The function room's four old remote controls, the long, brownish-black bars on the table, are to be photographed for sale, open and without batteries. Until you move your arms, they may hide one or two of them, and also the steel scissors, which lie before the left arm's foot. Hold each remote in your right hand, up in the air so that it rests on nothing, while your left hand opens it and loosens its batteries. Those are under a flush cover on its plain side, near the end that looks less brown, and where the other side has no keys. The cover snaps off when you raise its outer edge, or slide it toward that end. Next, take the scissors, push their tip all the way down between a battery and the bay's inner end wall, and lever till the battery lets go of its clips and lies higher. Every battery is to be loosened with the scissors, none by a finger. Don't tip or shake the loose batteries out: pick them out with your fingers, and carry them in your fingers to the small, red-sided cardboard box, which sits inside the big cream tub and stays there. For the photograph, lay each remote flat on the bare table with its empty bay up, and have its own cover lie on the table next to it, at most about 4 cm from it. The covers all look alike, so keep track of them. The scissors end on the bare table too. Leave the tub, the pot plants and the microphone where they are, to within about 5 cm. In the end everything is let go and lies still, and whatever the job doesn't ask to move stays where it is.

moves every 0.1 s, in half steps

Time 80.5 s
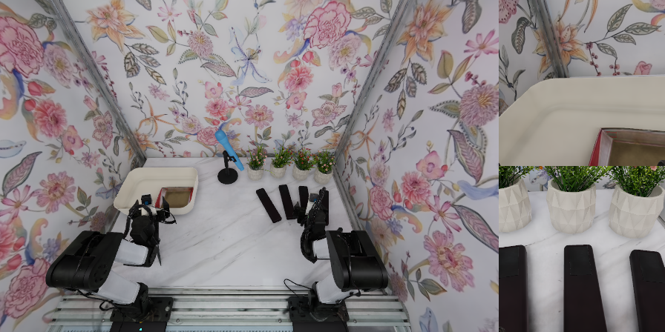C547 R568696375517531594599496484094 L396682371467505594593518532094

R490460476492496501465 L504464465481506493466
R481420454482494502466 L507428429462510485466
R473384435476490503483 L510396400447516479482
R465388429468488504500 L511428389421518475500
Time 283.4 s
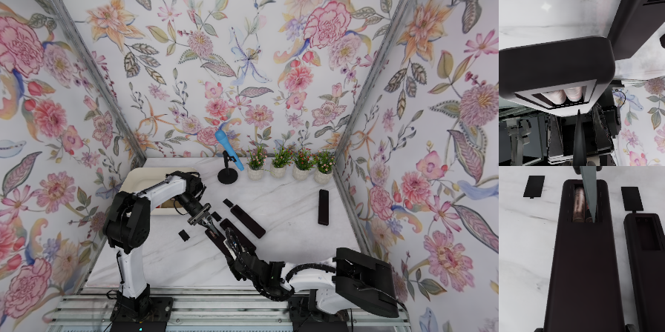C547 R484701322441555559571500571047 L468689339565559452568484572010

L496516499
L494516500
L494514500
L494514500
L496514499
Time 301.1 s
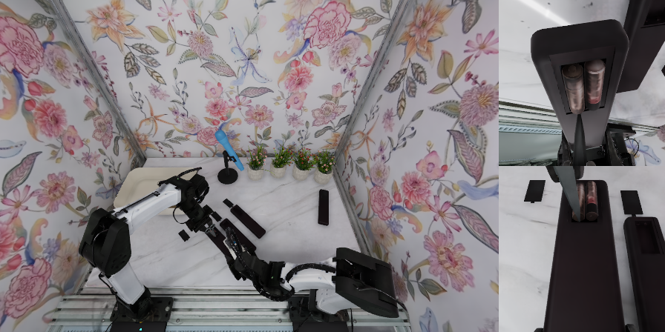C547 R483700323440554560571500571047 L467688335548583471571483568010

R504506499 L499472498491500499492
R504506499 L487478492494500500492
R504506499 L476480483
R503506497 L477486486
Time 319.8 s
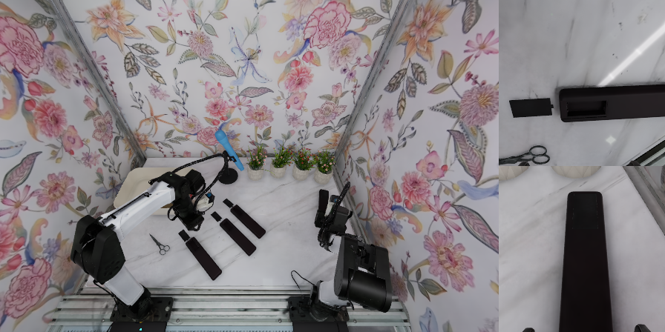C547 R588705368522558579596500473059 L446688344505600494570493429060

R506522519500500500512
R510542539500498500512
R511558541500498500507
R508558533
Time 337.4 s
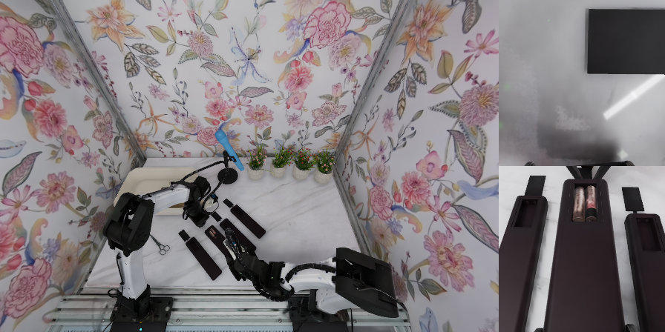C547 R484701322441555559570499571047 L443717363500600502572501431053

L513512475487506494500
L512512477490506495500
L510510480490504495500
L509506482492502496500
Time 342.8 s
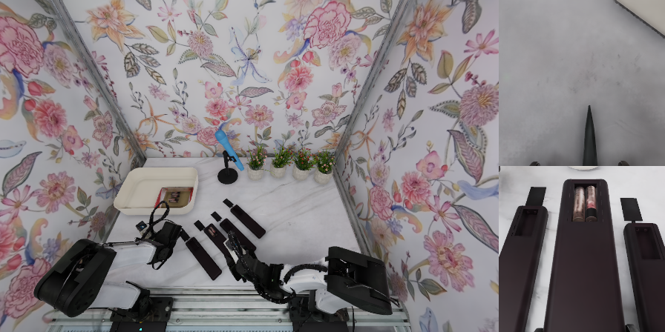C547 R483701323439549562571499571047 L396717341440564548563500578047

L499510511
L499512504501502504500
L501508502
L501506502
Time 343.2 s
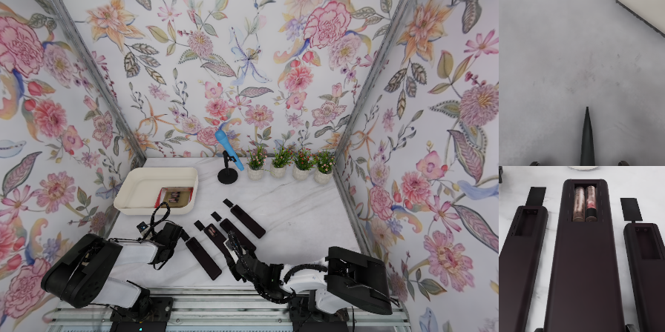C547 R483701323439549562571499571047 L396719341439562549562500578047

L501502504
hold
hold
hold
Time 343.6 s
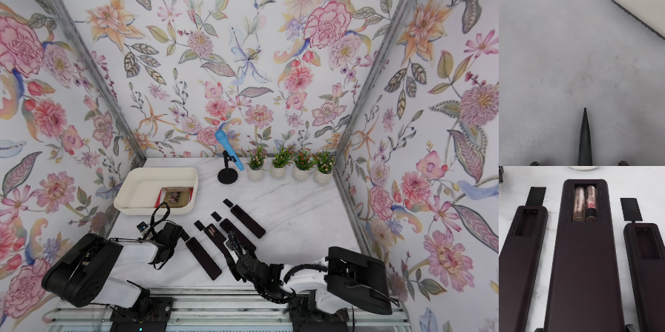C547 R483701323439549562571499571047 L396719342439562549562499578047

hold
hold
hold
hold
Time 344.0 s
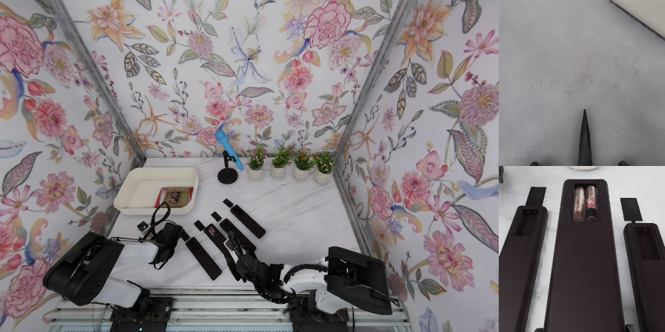C547 R483701323439549562571499571047 L396719342439561549563500578047

hold
hold
L501502497497502499460
L501502497497500499460
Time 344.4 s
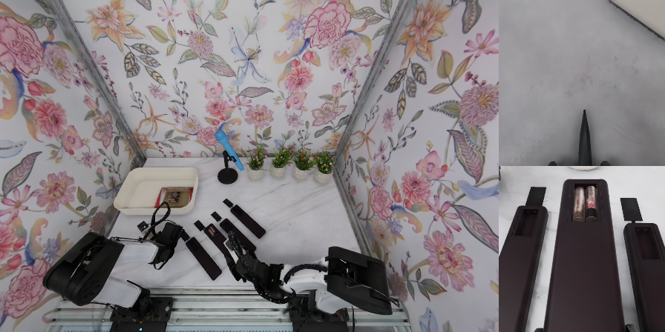C547 R483701323439549562571499571047 L396719342438561550563500578018

L499502498497500499475
L501502497497500499491
L501502497499500498492
L502502499499500498492
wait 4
L510476484485504492492
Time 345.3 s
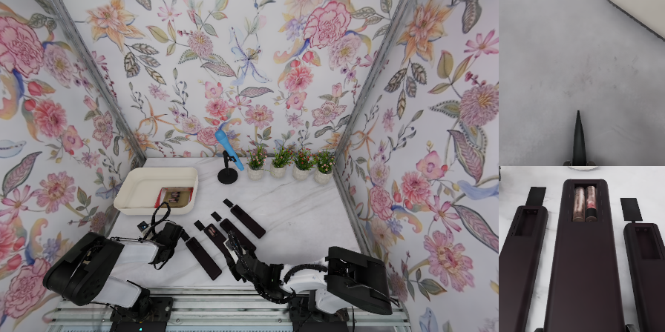C547 R483701323439549562571499571047 L396718342439562549563501577010

L517450467473506488492
L552420465461506468492
L580406466452504454492
L603410461442504443492
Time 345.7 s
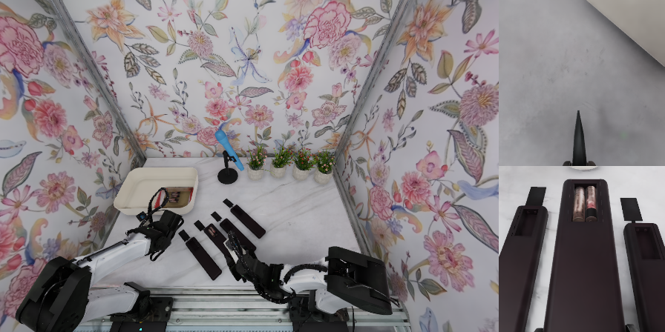C547 R483701323439549562571499571047 L403706342450574545567500575010

L609418448436504438492
L617426446433504433492
L627430449431504430492
L639438456431506423492
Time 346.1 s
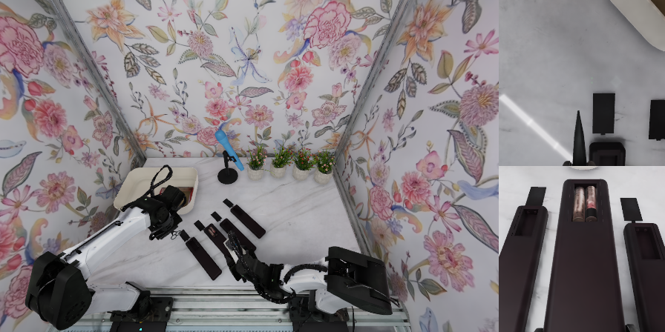C547 R483701323439549562571499571047 L422691342481595525569496572010

L647444461433508416492
L652456464433508414492
L653462468432508412492
L650466475433510414492
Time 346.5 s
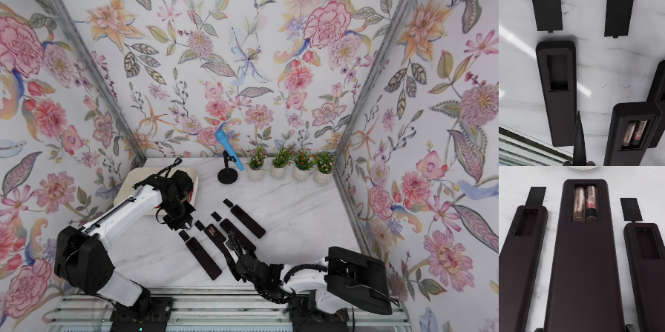C547 R483701323439549562571499571047 L447685339524596489570491571010

L647466480437510415492
L621476491444508423492
L597486494451506432492
L562500503462504447492
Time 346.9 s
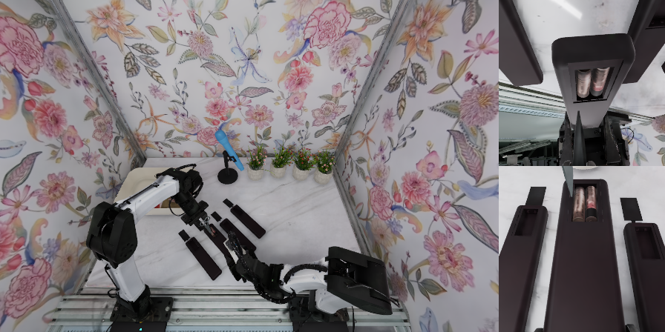C547 R483701323439549562571499571047 L464686338552576461569489571010

L535510510472502459492
L516502512485500471492
L511490507493500479492
L509482503498500486492
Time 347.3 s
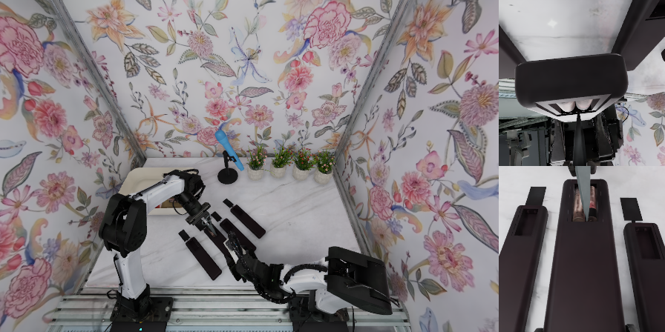C547 R483701323439549562571499571047 L466689339560566455568487572010

L507482502497500490492
L505484503498498492492
L505484503496498493492
L503490503496498495492
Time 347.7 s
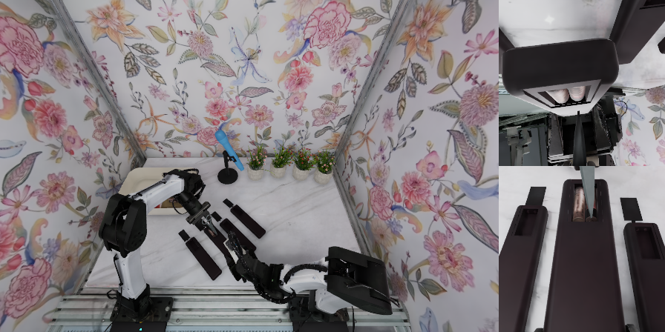C547 R483701323439549562571499571047 L466688339561564454568485572010

L501494502
hold
hold
hold
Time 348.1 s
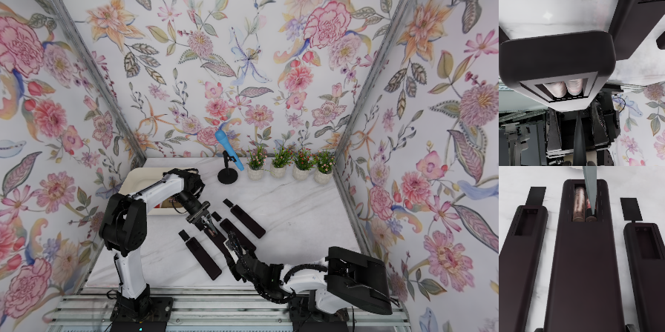C547 R483701323439549562571499571047 L467687339563563454568485572010

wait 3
L500508500502500499492
L499514498506502500492
L499518498
L501522496
L499518496503502501492
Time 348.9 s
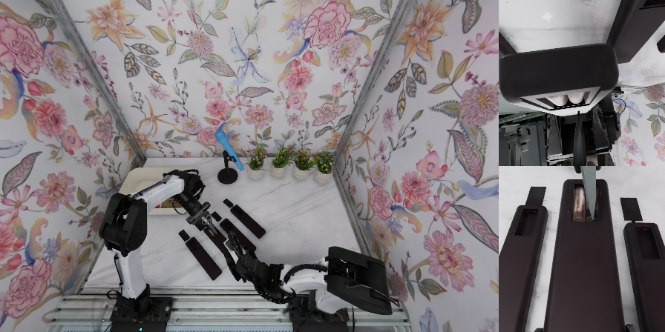C547 R483701323439549562571499571047 L467688339563563454568485572010

L499516496
L499514496
L499514496
L499514496
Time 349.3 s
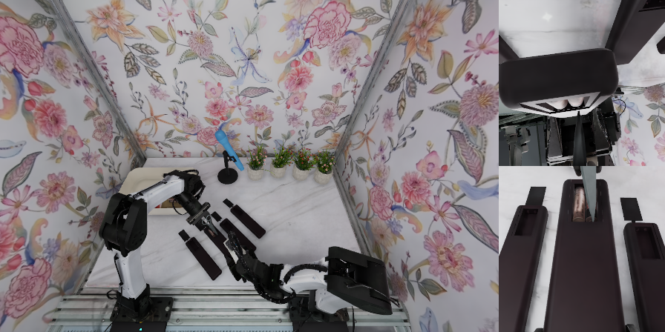C547 R483701323439549562571499571047 L467689339563563455568484572010

L499512496
L499512496
L499510496
L499508498
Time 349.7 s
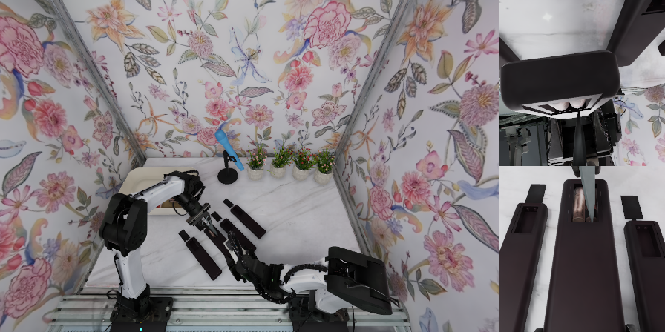C547 R483701323439550562570499571047 L467690339563563454568485572010

L499506498
R498496501
R498496501
R498494501
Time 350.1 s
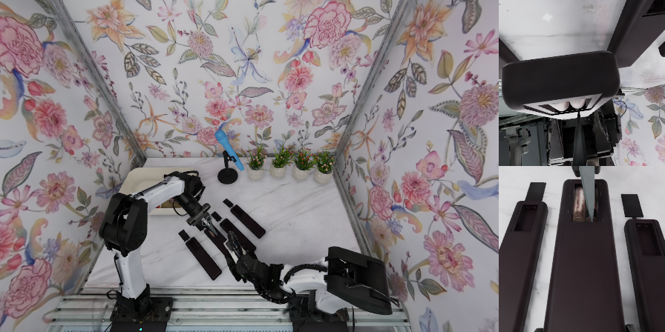C547 R483702323439550561570498571047 L466690339563563455568484572010

R498494501
R498494501
R498494501
R499494503
R499496503
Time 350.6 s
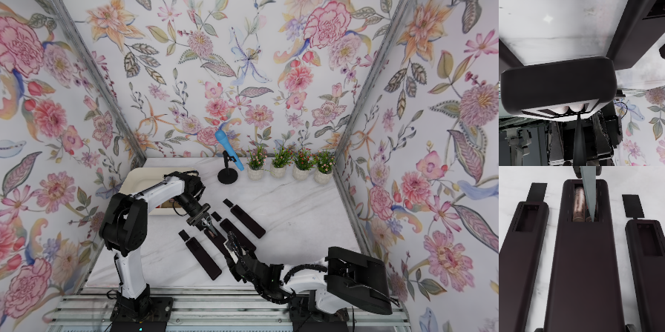C547 R483702322439550561570499571047 L466690339562564455568484572010

R499496503
R499496503 L499500503
R499496503 L497500503
R499496503 L496502508
R499496503 L495506510503500501492
R499496503 L495506512509500508492
R499494503 L495508516514500512492
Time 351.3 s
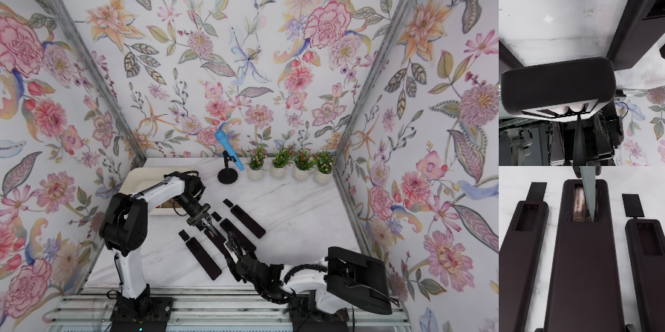C547 R483702322439550561570499571047 L466691339562564455569484571010

R499494503 L498506513523500520492
L502500512529498526492
R499496503 L505494503533496530492
R499496503 L507490496532494528492
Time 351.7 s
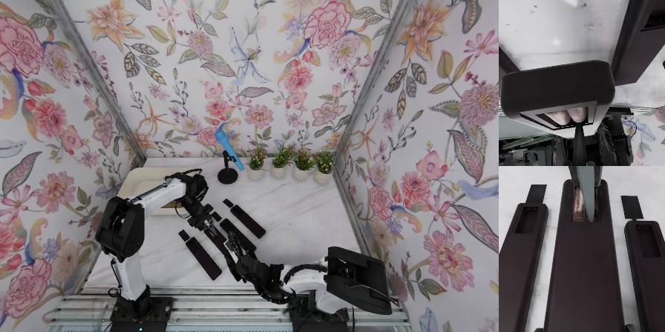C547 R483701323439549562570499571047 L467692338553575461572484568010

L504490499521492519492
L503490503512492511492
L501490504504492505492
L501490504503494501492
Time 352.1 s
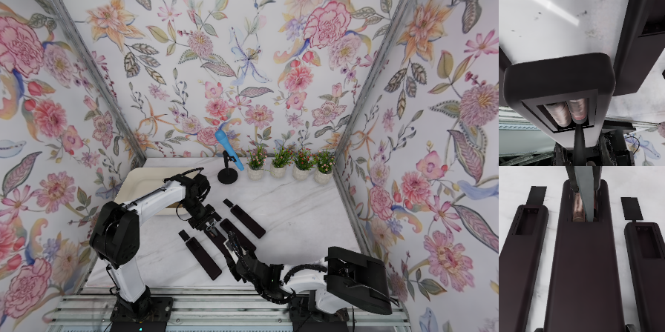C547 R483701323438549562570499571047 L468692338549580466572485568010

L501490504504494501492
L501490504
L501490504
L501490504
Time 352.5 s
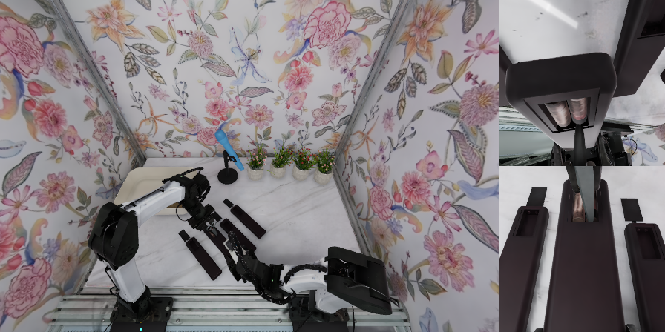C547 R483701323438548562571499571047 L467691338549581468571485569010

L501492504
R501504497 L501494502
R501504497 L501496502
R501504497
R502504499
R502504499
R502504499
R501504497 L499506496
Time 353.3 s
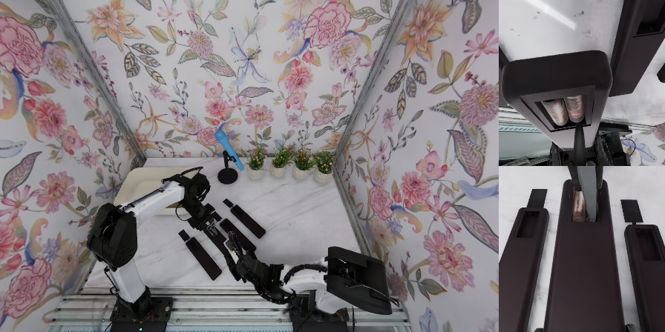C547 R483701323438548562571499571047 L468691338549581469570484569010

R501504497 L498512494
L498514494
L499514498
L503508497509502510492
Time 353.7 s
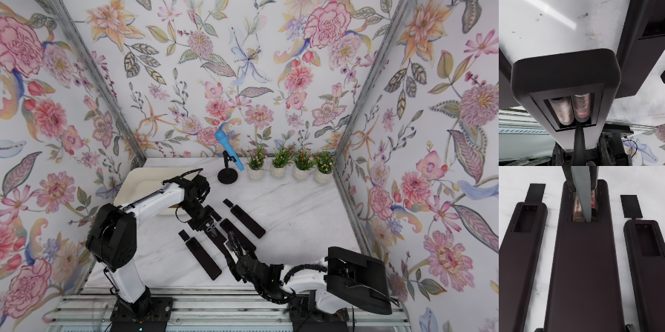C547 R483702323439550562571498571047 L468692338549581469571484569010

R498496501 L505506496519500521492
R496496501 L505504496529500531492
R496494499 L505504496532498534492
R496496499 L505504496532496536492
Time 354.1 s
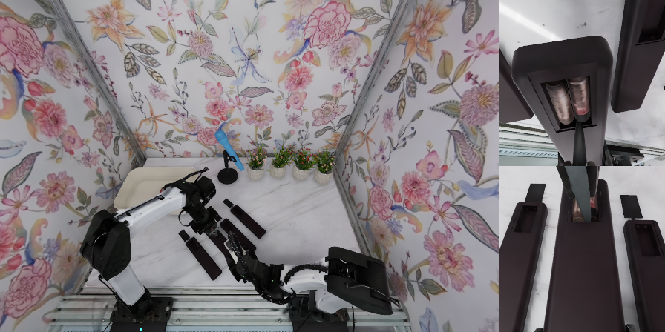C547 R483701323439550562571498571047 L469692336537591481574484565010

R496496501 L505504496534494535492
R496498501 L502506499526494528492
R496496501 L501506502519494521492
R496496499 L499510503511494515492
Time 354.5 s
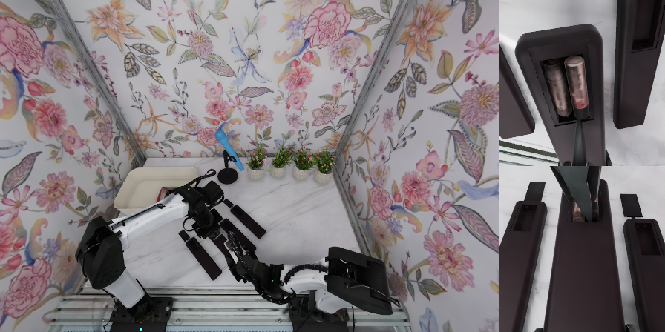C547 R483702323439550562571498571047 L470692335525597494576484563010

R496496499 L497510503511494515492
R496496501 L498508501511496513492
R496496501 L498508501511496513492
R496496501 L498508501511496513492
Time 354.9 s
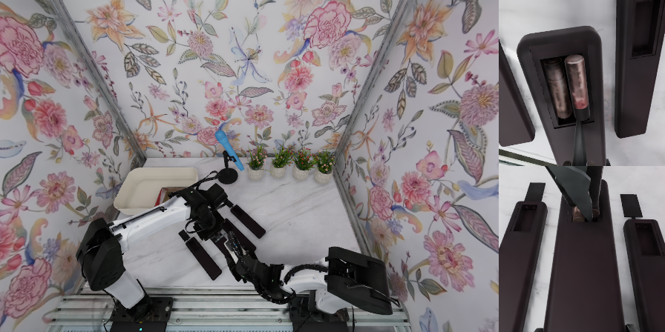C547 R483702323439550562571498571047 L471692335519598500576485563010

R496496499 L498508501511498513492
R496496501 L498508501507498510492
R496496501 L498506501504498507492
R498496501 L495504504492498494492
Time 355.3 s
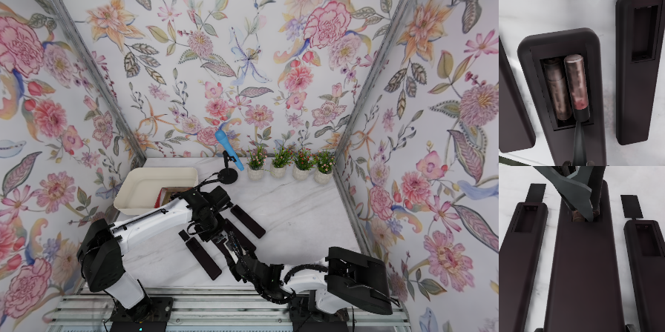C547 R483701323439550562570498571047 L471692335515599503577486563010

L493502504482498483492
L493500504473500475492
L494498502467502470492
L499498498465506469492
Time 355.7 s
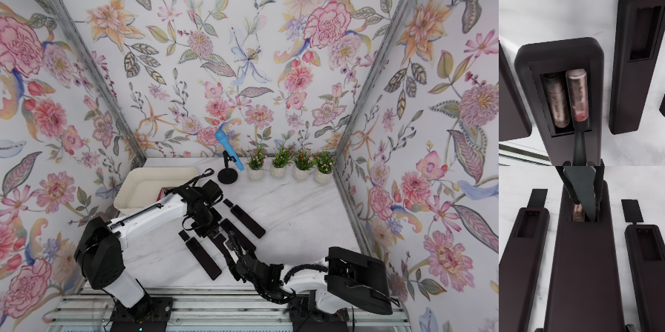C547 R482700323438548562570499571047 L469691337527596494572484567010

R502504499 L501500496464508467492
R504508499 L501502497462508468492
R504508499 L503500497462508466492
R504508501 L505488496471508476492
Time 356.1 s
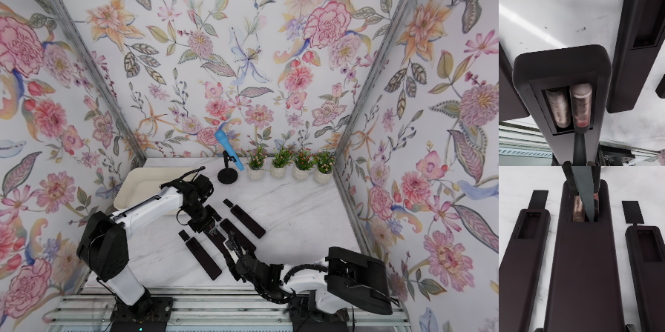C547 R482700323438548562570500571047 L467691338540590481570483569010

R504506501 L506478494481508485492
R504506501 L508466493489508491492
R504506499 L506464494492506494492
R504506499 L493476490487502492492
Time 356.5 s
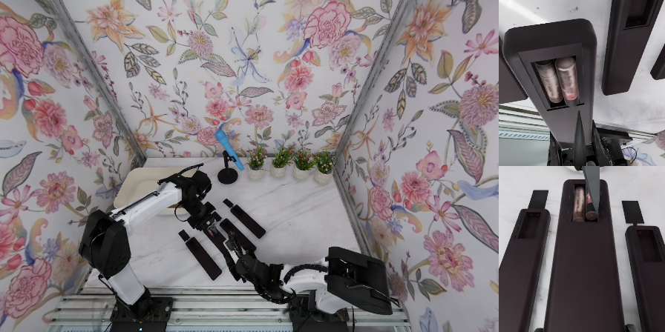C547 R482700323438548562570500571047 L468686338545586476571482568010

R504506499 L480486483481502487492
R504506499 L479496488472500477492
R504506499 L484502490462502468492
R504506499 L494514489457504463492
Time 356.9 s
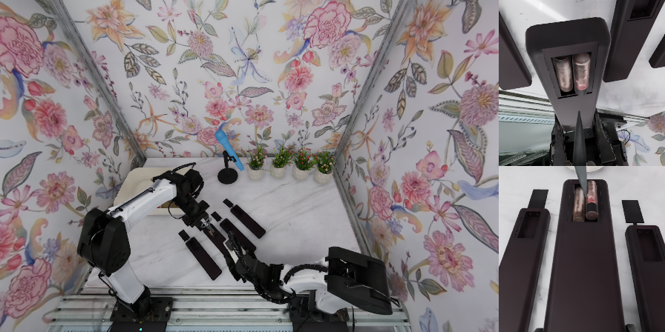C547 R482700323438548562570499571047 L465683338552581471568481570010

R504506499 L501522489454506462492
R504504501 L505512490467506470492
R503504501 L507500489481504479492
L510492491487504485492
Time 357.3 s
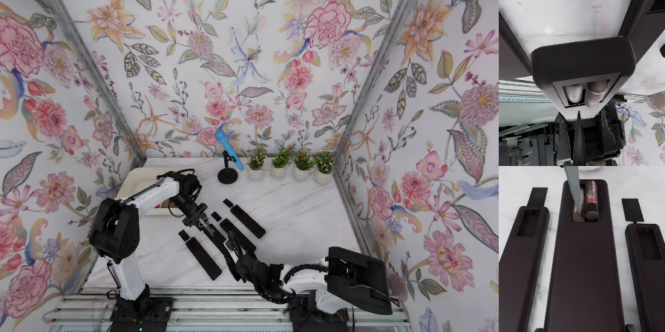C547 R482701323438549562570499571047 L464687337561568459568483571010

L508494491489502491492
L505496494489500493492
L505498496490500495492
L503500497491498497492
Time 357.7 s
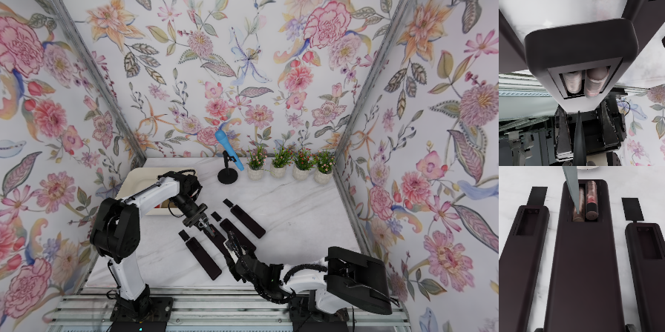C547 R482701323438549562570499571047 L464686337562566457568482571010

L502500499493498498492
hold
hold
hold
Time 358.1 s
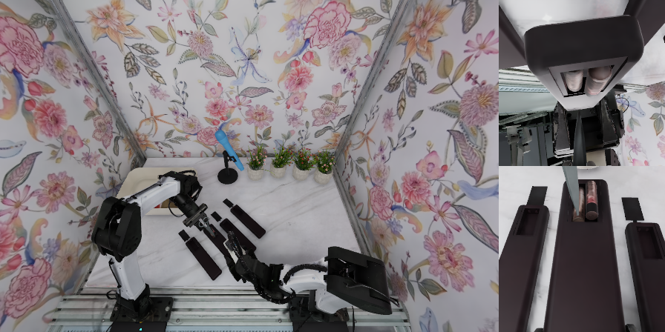C547 R482701323438549562570499571047 L465686336563564455567484572010

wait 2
L499510503
L499520504
L499524504
L501524502
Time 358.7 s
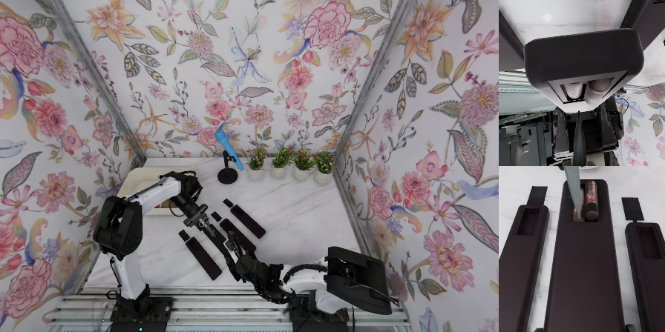C547 R482701323438549562570499571047 L465688337563563455567484572010

L499520498
L499518496
L497516497
L497514499
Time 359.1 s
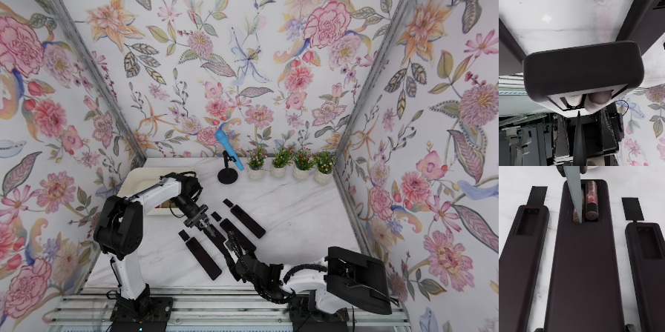C547 R482701323438549562570499571047 L465689337563564455567484572010

L497514499
L497512497
L497512497
L497512497
L499512496
L499510496
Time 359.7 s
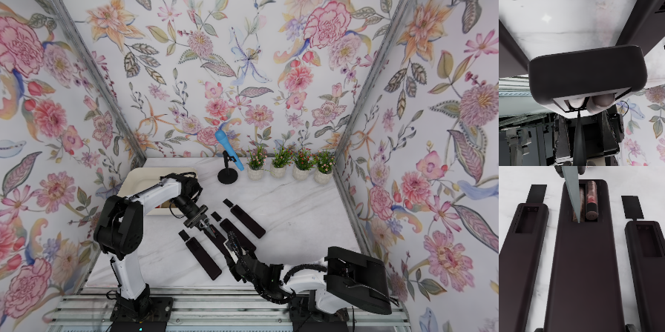C547 R483701323439549562570499571047 L465690337563563455567484572010

L499506498
R498494501 L500504500
R498494501
R498494501
R498494501
R498494501
R498494501
R498494501 L498502501
R498494501 L497502503
R498494501 L494506506503502503492
R498494501 L493508511
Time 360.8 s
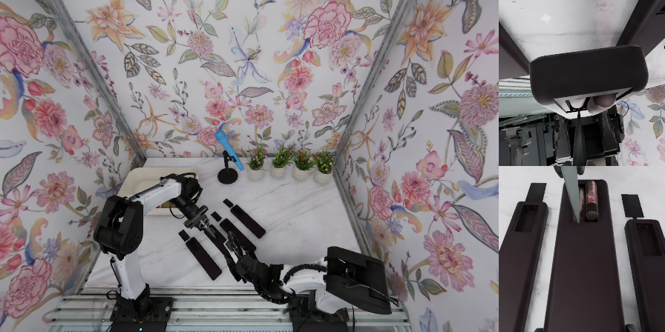C547 R483702323439550562570499571047 L465690337563563456567484572010

R498494501 L492510513509502510492
R498494501 L492512515515502514492
R496492501 L496506514524500522492
R496494501 L501500508529498526492
